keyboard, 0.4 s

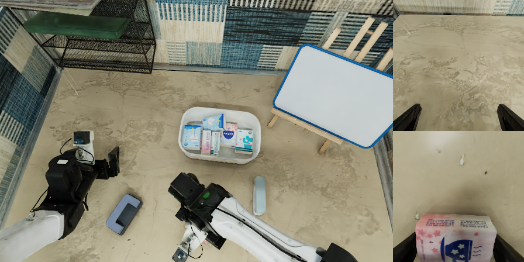R 10 743 57, -8 99 -11, -81 -1 58, 91. L -292 704 269, 7 51 86, 100 0 -8, 93. Camera 762, -1 91 42, 100 1 0

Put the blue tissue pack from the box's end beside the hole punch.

R> r6 L> d9 r5 w1 k2 e2 j2
